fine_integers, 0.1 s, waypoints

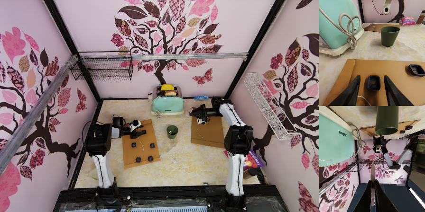R 462 -127 209, -2 98 -19, -100 -2 1, 9. L 410 205 49, 36 -87 -34, -93 -37 -6, 51. Camera -85 39 907, 65 5 -76, 8 -100 0
46212,-12718,20909,-13597,13480,11359,898,40967,20544,4938,17668,-12635,12971,5142

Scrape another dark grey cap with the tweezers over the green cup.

46223,-12729,20888,-13633,13542,11339,0,40888,20629,4448,17692,-12729,12859,5204
